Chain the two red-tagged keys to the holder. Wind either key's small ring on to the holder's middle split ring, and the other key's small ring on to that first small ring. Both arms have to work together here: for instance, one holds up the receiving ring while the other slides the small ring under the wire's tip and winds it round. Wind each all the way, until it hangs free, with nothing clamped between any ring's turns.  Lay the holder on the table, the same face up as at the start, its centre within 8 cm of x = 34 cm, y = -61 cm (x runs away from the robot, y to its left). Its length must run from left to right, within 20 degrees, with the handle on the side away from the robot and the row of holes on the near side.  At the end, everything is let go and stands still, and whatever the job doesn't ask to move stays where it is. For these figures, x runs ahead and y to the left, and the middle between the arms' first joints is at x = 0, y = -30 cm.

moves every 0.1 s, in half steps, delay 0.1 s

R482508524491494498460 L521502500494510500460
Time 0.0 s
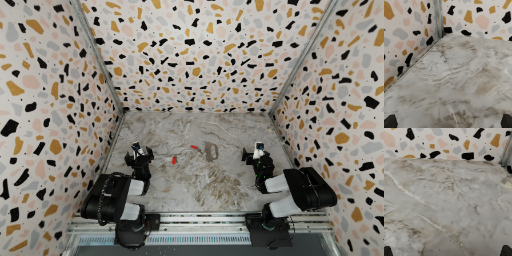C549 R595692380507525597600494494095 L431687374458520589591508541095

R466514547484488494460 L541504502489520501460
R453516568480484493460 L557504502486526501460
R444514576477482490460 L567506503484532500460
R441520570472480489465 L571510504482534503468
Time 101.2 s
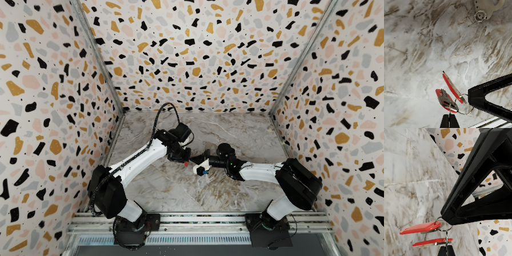C549 R504676355406526523489415552002 L498676354527595512594476477002

R506502505537496498499 L496496489452516509500
R506506505535496496499 L496496480450518509500
R503510505527498497499 L496496478448518507500
R504516504521500497499 L497496473448518507500
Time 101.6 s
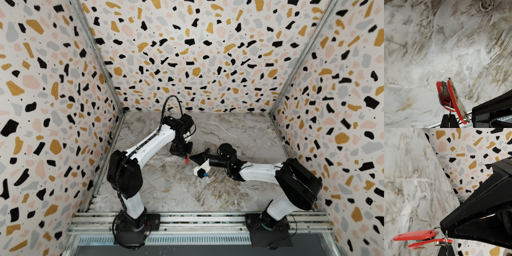C549 R504674356405522524489408537002 L498676356522597494595477477002

R503522503511500496499 L495496472459514504500
R504528501504502496499 L497494470470510500500
R503530503 L497492470481506497500
R504532504 L499490477487504497500
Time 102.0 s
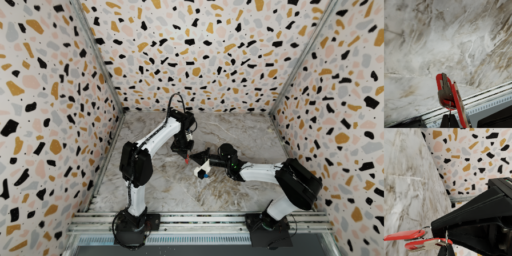C549 R504672356405519525489405530002 L498677355517596478594477475002

R506534502497502495499 L502492483490502496500
R504532501497502495499 L502492486491502495500
R504522501 L502494489493502496500
R503510503 L502496494494500498500
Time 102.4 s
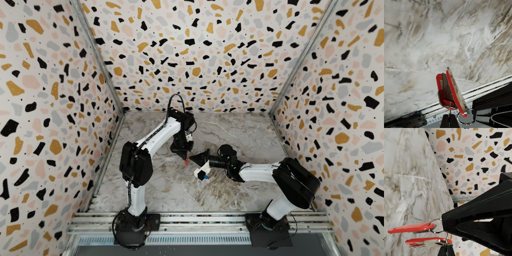C549 R504675355405521525487406530002 L498676354518595475594476475002

hold
hold
L497504500
L499502501
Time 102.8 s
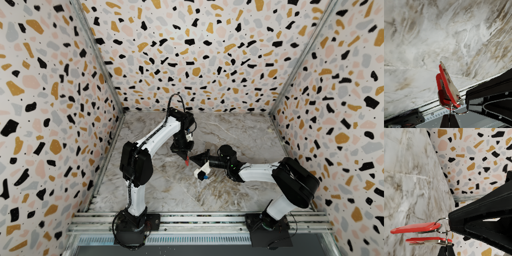C549 R504676356405521525487406531002 L499675353519594473593474475002

L499502501
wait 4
R500502503
R500502506
R498502506
R495502503
R493498502
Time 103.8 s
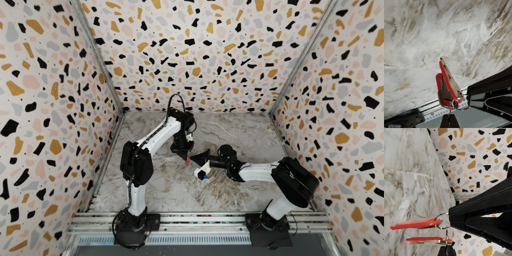C549 R505677356406521526487406531002 L499676353519594473593474475002

R493498502
R494498500
R494498500
R494498500
R494498500
R494498500
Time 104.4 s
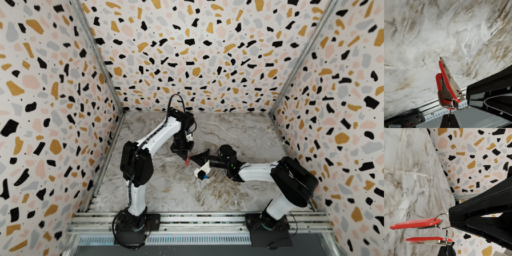C549 R504677357406521526487406531002 L498676353519594473593474475002

R494498500
R497498500
hold
hold
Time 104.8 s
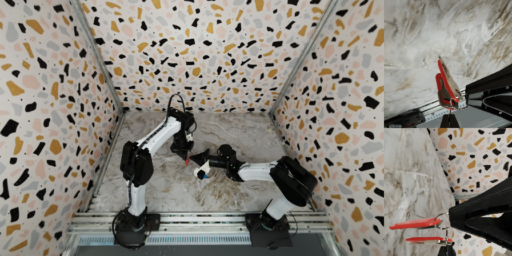C549 R504677357406521526487406531002 L498676353518595473593475475002

hold
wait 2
R500496500
R500492500
R499494499
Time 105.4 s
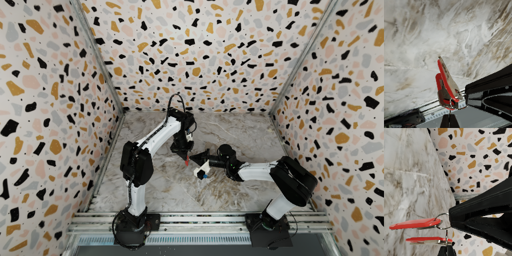C549 R504677357406522526487406531002 L498676353518595473594475475002

R499494499
R499494499
R497494500
R499494499
R497494497
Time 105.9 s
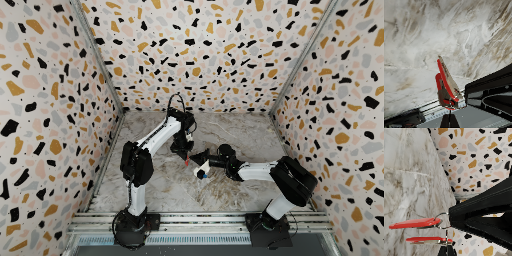C549 R504677357406522526487406531002 L498676353518595473594475475002

R497494497
R497494497
R497494497
R500496497
R500496497
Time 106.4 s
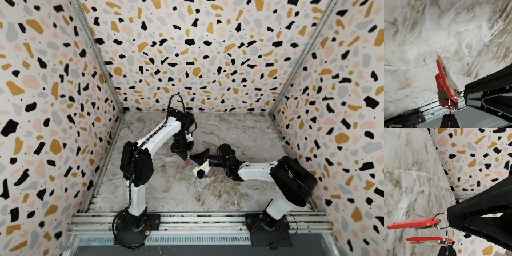C549 R504677358406522526487406531002 L498676353518595473594475475002

R500496497
R500496497
R500496497
hold
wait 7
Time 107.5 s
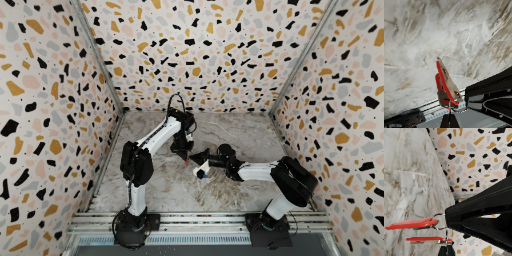C549 R504676357406521526487406531002 L498676353518595473594475475002

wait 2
R500502497
R500502494
R500502494
R498502493
R498504493
R498504493
R498504493
R500504494
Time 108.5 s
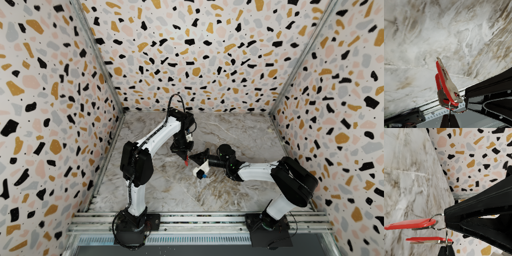C549 R504676357406521527487406531002 L498676353518595473594475475002

R500504494
R500504494
R500504494
R500504494
R500504494
R500502494
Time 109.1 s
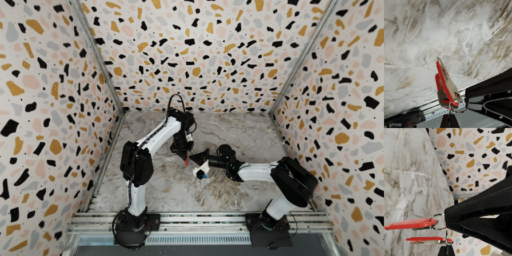C549 R504676357406521527488406530002 L498676353518595473594475475002

R500504497
R500502497
R500504497
hold
R500504497
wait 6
R503502500
R506502500
R507502498510498506499
R508498499521500516499
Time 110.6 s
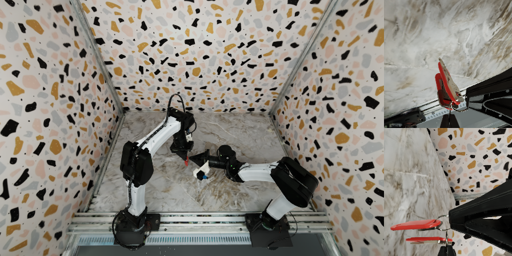C549 R504676356406521525488406530002 L498676354519595473594475475002

R509500505530502521499 L498500496
R505500512537504525499 L494500492
R501494520531506519499 L492500491
R501492520522506511499 L492500491
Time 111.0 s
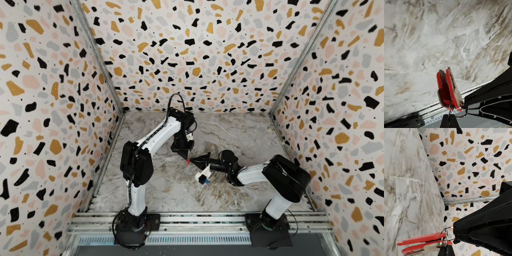C549 R504677354403508525497402519002 L499676355520595475593474475002

R504492520513508506499 L492500491
R503494521510508504499 L494500492
R504496522509510502499 L494500492
R504500525507510501499 L495500493
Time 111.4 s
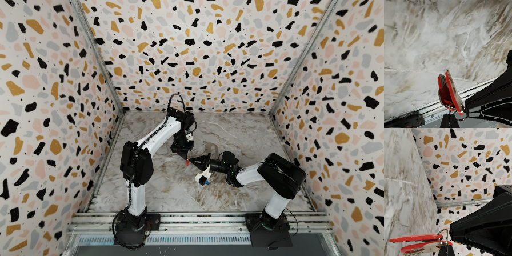C549 R504677353403505523499401516002 L499676354519595474593474475002

R506500524507510501499 L496500496
R506498521504510501499
R502494515504508501499
R502494513
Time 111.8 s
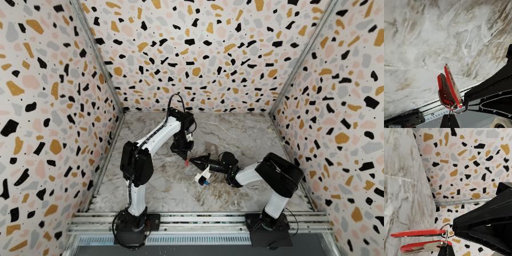C549 R504677354403505525499401514002 L498676353519595473593475475002

R501494508
R500496506
R500496506
R500496506
R500496506
R500496503
hold
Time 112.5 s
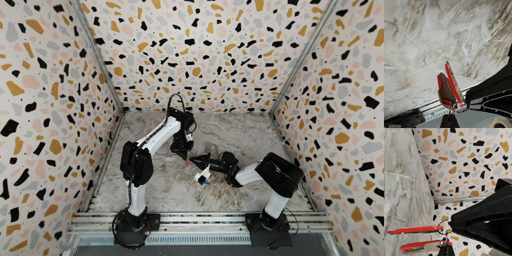C549 R504677355404504527499401513002 L498676353519595473594475475002

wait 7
R499500499
R497498500
R496498502
R495498503
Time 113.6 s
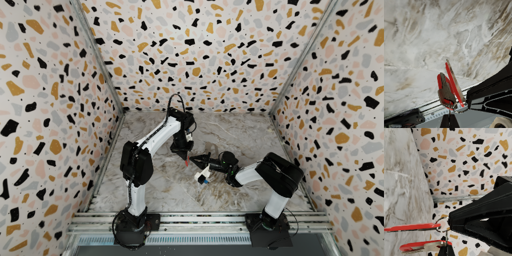C549 R504676356404504528500401513002 L498676353519594473594475475002

R495500503
R493500502
R493500502
R495500503
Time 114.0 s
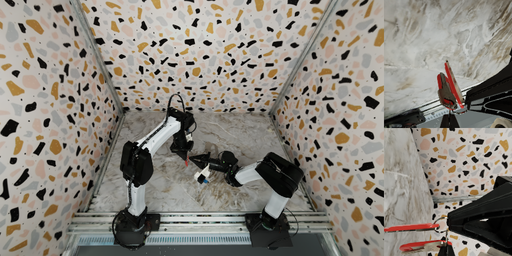C549 R504676356404504528499401513002 L498676353518595473594475475002

R496500502
R496500502
R496500502
R497500503
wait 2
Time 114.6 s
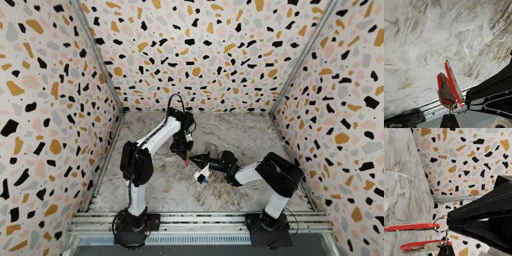C549 R503676356404504528499401513002 L498676354518595473594475476002

hold
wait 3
R500502500
R501502501
R501502501
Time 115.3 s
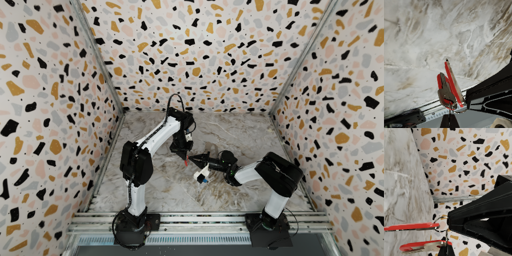C549 R503677356404504528499401513002 L497676354518595473594475476002

R501502501
hold
hold
hold
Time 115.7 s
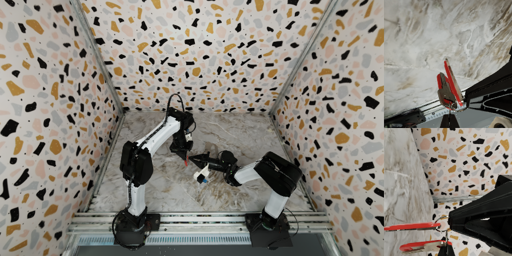C549 R503677356404504528500401513002 L497676354518595473594475476002

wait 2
R501504501
R503506500
R503506500
R501508499
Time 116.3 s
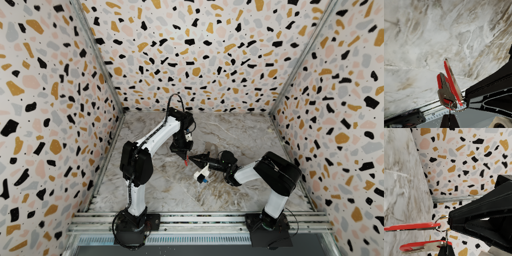C549 R503677357404504528500401512002 L498676354518595473594475476002

R503510497
R503512497
R503512497
R504514496
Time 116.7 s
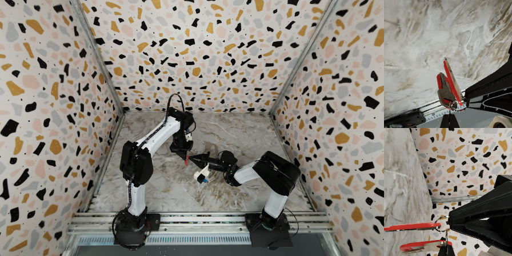C549 R503677357404503527501401512002 L498676354518595473594475476002

R505516497
R505518497
R507520495
R507520495
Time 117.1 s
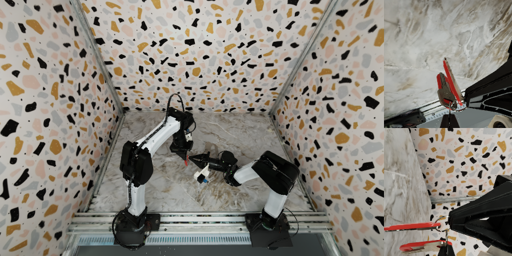C549 R503677357404502527501401511002 L498676354518595473594475476002

R507520495496500496499
R507520495494500495499
R507520495494500495499
R507520495494500495499
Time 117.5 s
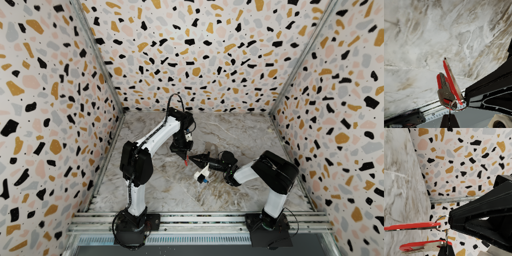C549 R503677357404502527501401511002 L498676354518595473594475476002

R504518496496500496499
R503518497496500496499
R503516497494500495499
R501516499494500495499
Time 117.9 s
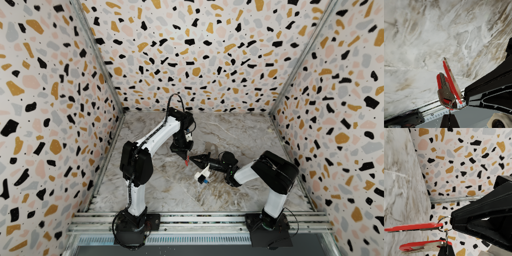C549 R504677356404501527502401511002 L498676354519594473594474476002

R501516499496500496499
R501516499496500496499
R501516499496500496499
R500514500496500496499
R500514500496500496499
R500514500496500496499
R500514500496500496499
R500514500496500496499
R500514500496500496499
R500512500496500496499
R500512500
R501514499
R500514497
R501516496
R501516496
R501516496
R501516496
R501516496
R501516496
R501516496
R501516496
R501516496
R501516496
R501518496
R500520494
R500520494
R500522494
R500522497496502496499
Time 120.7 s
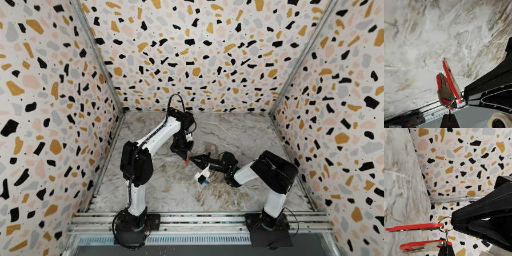C549 R504678356404501527502401510002 L498676354519595473594475475002

R501522499496502496499
R501522499494502495499
R501522499494502495499
R501522499494502495499
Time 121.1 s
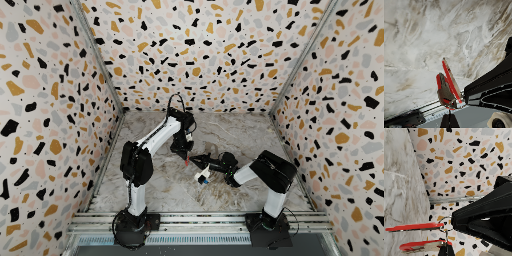C549 R504678356404500527503401510002 L498676354518595474594475475002

R501522499494502495499
R501522499494502495499
R501520499494502495499
R503522497494502495499
R503524497494502495499
R503526497495502493499
R503526497495502493499
R503528497495502493499
R501528496495502493499
